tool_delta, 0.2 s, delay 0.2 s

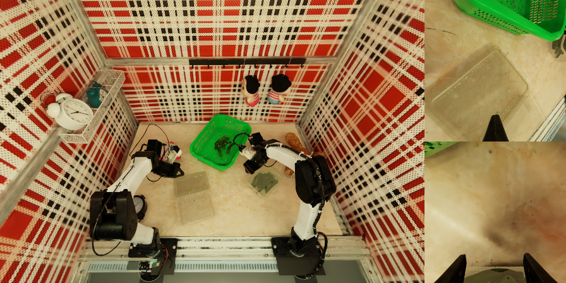R 211 827 481, -12 98 13, 78 1 63, 64. L -152 745 404, 59 79 17, 79 -52 -32, 0. Camera 871, 0 78 63, 100 1 0

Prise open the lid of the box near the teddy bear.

R493502483500506496499 L500500500500500500500
